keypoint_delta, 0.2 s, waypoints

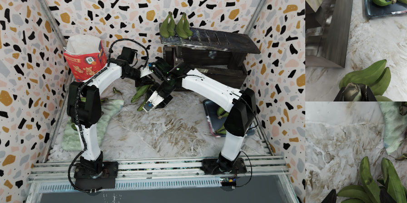R 0 657 436, -46 89 -1, -71 -37 60, 55. L -1 664 580, 78 61 13, 6 14 -99, 24. Camera 851, 0 83 56, 100 0 0

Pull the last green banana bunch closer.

R500499500497500504503502498 L503512480500491470507505450
